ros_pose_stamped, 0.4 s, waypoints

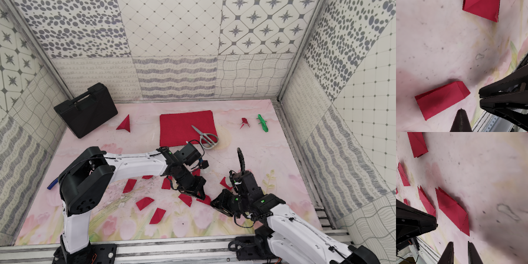R 140 -144 32, 23 65 -72, -25 -68 -69, 16. L 171 -100 38, -33 -55 -76, -39 -66 64, 0. Camera -106 -68 794, 62 -3 -79, -5 -100 0
right_pose: {position: {x: 0.1405, y: -0.1444, z: 0.0321}, orientation: {x: -0.914, y: 0.160, z: -0.061, w: 0.368}}
right_gripper: {position: 0.0157}
left_pose: {position: {x: 0.1714, y: -0.1003, z: 0.0378}, orientation: {x: 0.906, y: -0.250, z: -0.093, w: 0.330}}
left_gripper: {position: 0.0000}

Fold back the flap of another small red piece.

right_pose: {position: {x: 0.1410, y: -0.1478, z: 0.0246}, orientation: {x: -0.915, y: 0.168, z: -0.066, w: 0.360}}
right_gripper: {position: 0.0160}
left_pose: {position: {x: 0.1735, y: -0.0984, z: 0.0298}, orientation: {x: 0.908, y: -0.248, z: -0.099, w: 0.324}}
